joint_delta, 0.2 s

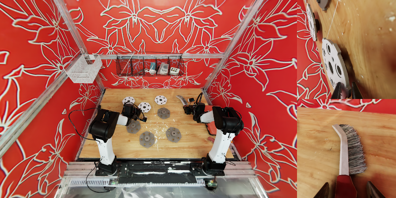R joints -4 121 50 38 -14 -9, 491 -300 18, 83 19 -52, 22 -98 -1, 57. L joints -14 113 46 30 17 103, 432 145 29, 67 -47 -58, -47 33 -82, 13. Camera -60 64 791, 64 1 -76, 0 -100 -1

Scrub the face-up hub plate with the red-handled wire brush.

R500500500500500500460 L500501500496502501496
